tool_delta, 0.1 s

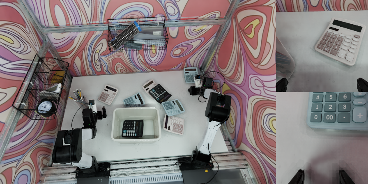R 408 979 677, -18 75 64, 98 14 11, 44. L -312 917 491, -5 44 90, 100 2 5, 95. Camera 997, -2 83 56, 100 2 0

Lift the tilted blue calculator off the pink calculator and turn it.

R498474455514482502501 L500500500
